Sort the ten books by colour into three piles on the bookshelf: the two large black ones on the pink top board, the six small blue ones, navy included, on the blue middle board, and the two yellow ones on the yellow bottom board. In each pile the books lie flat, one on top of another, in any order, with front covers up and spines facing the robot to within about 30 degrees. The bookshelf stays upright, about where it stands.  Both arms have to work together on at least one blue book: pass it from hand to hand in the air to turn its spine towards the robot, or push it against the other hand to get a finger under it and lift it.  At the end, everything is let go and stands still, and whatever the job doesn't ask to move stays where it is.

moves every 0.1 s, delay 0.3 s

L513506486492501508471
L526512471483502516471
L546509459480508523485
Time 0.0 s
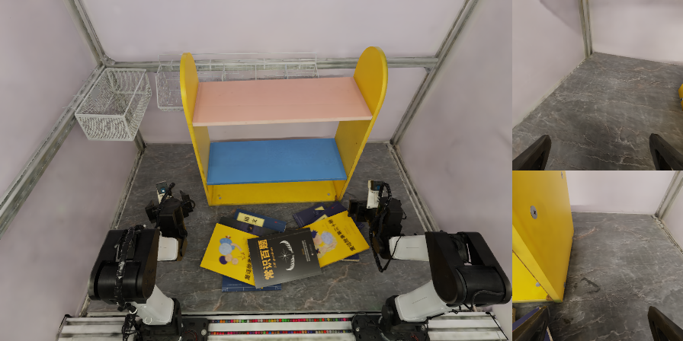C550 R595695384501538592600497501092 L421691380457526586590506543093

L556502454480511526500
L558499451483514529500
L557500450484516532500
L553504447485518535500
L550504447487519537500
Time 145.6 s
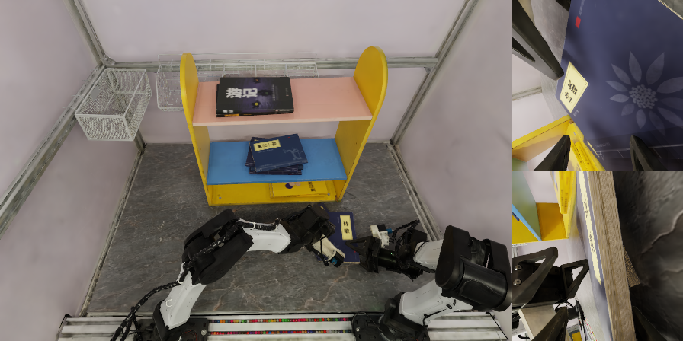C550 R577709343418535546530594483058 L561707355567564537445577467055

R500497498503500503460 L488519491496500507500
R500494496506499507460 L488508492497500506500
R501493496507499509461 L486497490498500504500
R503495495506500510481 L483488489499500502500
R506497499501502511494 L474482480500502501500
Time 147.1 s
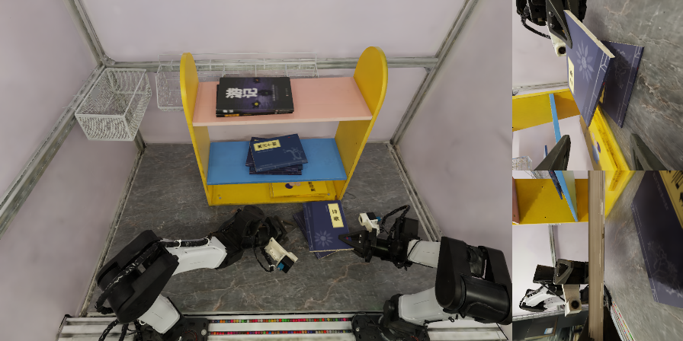C550 R563691344405510530508599492006 L521685345588535533471593478055

R463462516506498501495 L447464485515502484500
R462460517507501503495 L471475487512502491500
R461457517508503506495 L488482489509503494500
R463462515509504507495 L500486490507504497500
R465468514508503507495 L501489492505503497500
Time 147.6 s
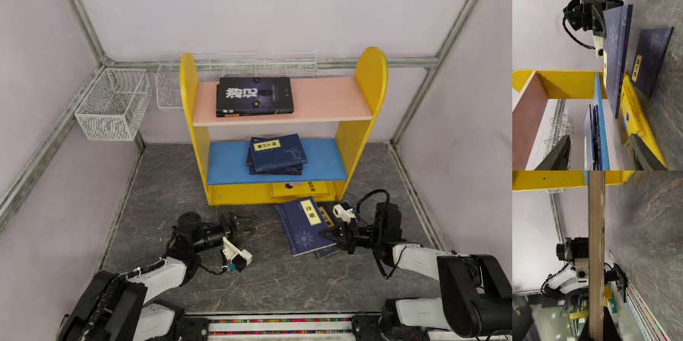C550 R544680340400506507505599490006 L496672344593506537496600494055

R479476519508507505495 L500491494504501498500
R490479525509510504495 L500491495504501498500
R498482529510513504495 L500493496504500499500
R500485528510513503495 L500494497503500499500
R501487528510513503495 L500497498
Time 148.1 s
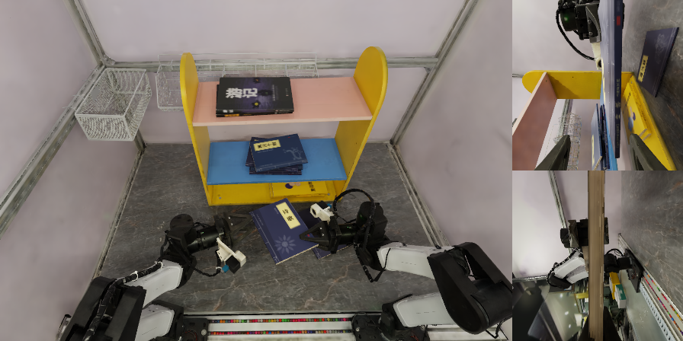C550 R532673335400501494502599489006 L496670342594502534499600497055

R501488527509513502495
R501489524509512502495
R501492519507510502495
R502495514505508501495
R501498510503505501495
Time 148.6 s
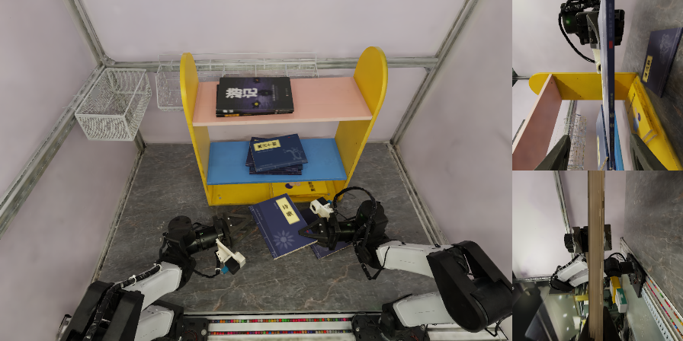C550 R531671339400500499500600493006 L496669341594501534499600500055

R501499505501503500495
R500499502
hold
hold
hold
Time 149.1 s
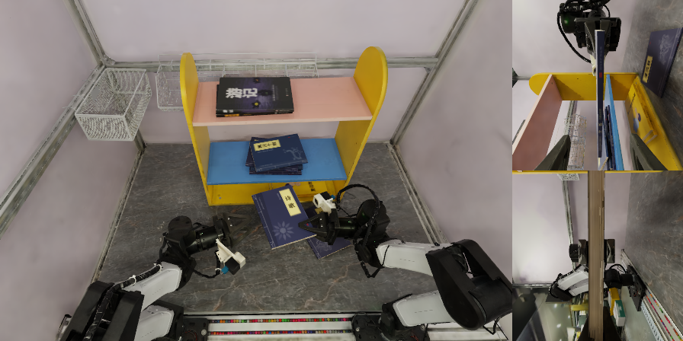C550 R532670342400499506499600497006 L496668341594501533499600500055

hold
hold
hold
hold
hold
hold
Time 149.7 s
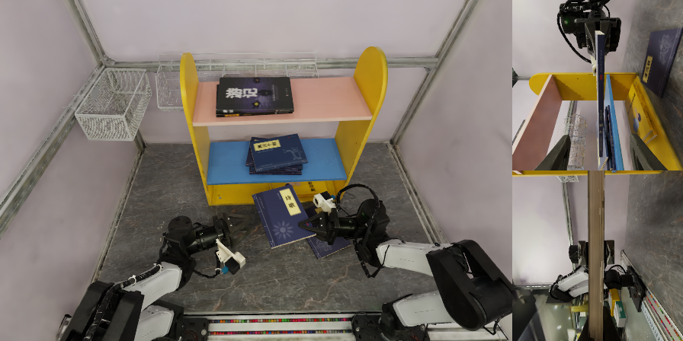C550 R532670342400499506499600497006 L496668341594501533499600500055

hold
L507500508501502499500
L513500515502504498500
L521501521501503498500
L525495523503501498500
L528487516506501498500
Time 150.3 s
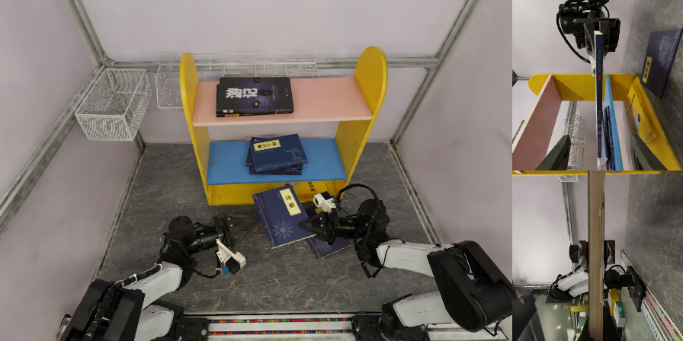C550 R532670342400499506499600497006 L498671342595502532499600497055

L529488512505502498500
L519491510504500498500
L509493509504499499500
L502493508503498499500
L501492507503498499500
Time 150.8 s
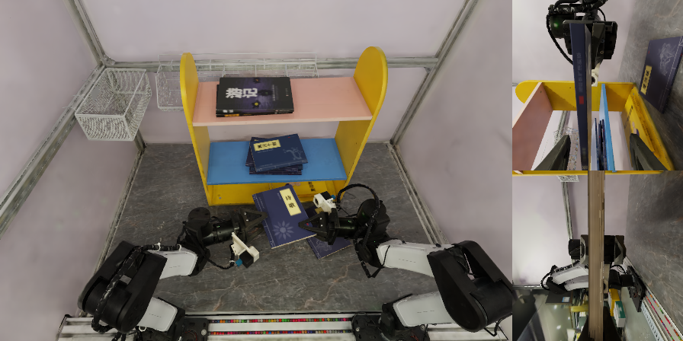C550 R532670342400499506499600497006 L509672346597502526499600496055

L501492507503499499500
L500493507503499499500
L500494506503499499500
L500498503
hold
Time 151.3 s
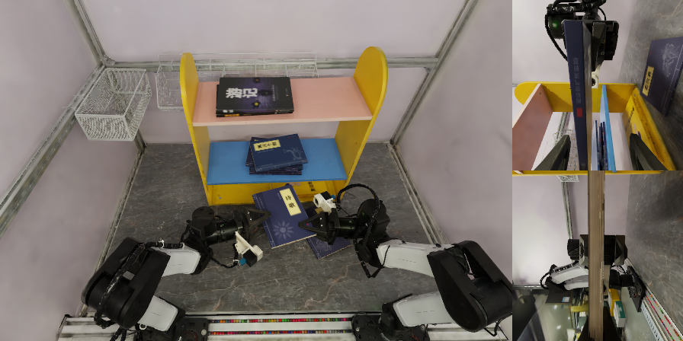C550 R532670342400499506499600497006 L509671347596501527499600497055

hold
L500499501501500500460
L501499501501500500460
L501500501501500500463
L501500501500500500483
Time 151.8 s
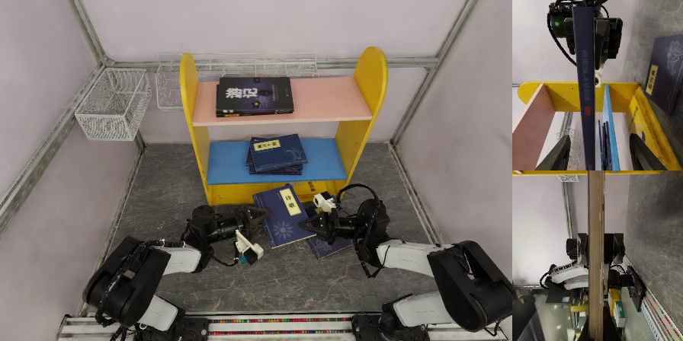C550 R532670342400499506499600497006 L509671347596501527500600498037

L501504500499500501495
L501505500499500501495
L501505500499500501495
L501505499
L501505499
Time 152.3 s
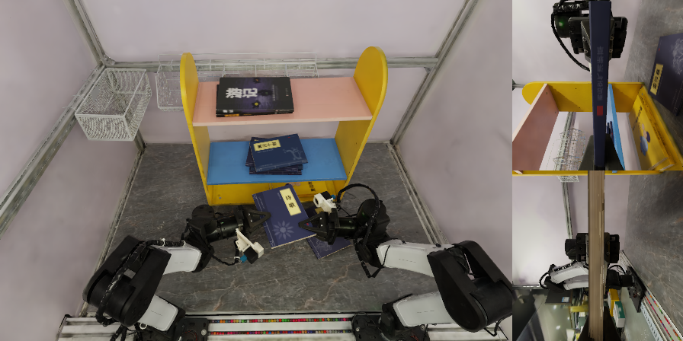C550 R532670342400499506499600498006 L510669348596499527501600500005

L500505500
L500505500
L500505500
R500500500500500500540 L500505500
R500500500500500500540 L499505501
R500501500499500500538 L499503500
R500504500498500500512 L500495498
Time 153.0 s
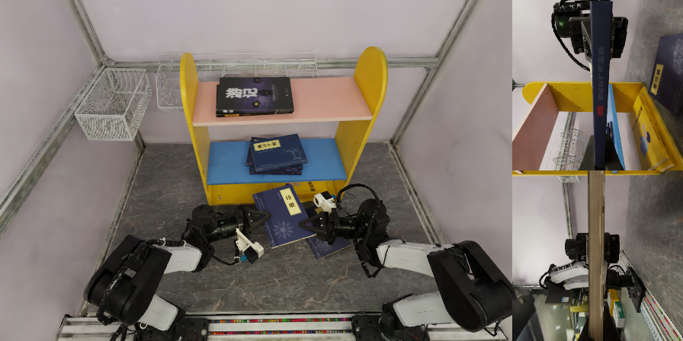C550 R532669343400499506499600498018 L510670348596499527501600500005

R500505500498500500506 L500493497
R500505501 L500493497
R500507501 L500493497
R500507500497501499500 L500493497
R514505494498497499500 L500493498
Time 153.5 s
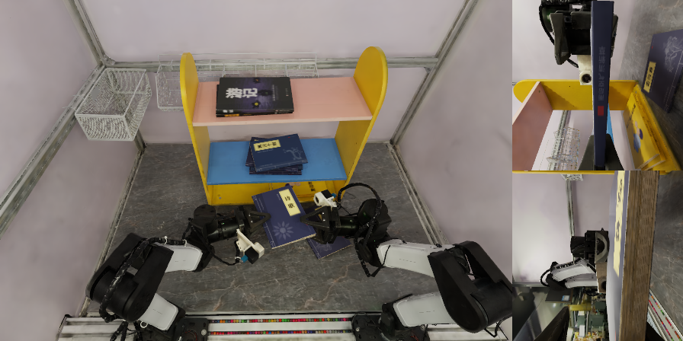C550 R532668342400497506497600500055 L510672349596502528498600498006

R528504487498494499500 L500493499
R539509492496499498500 L500496499
R542513496495503497500 L500498500
R536513501497509495500 L500496511499494500495
R532514504498514494500 L500494522499487499495
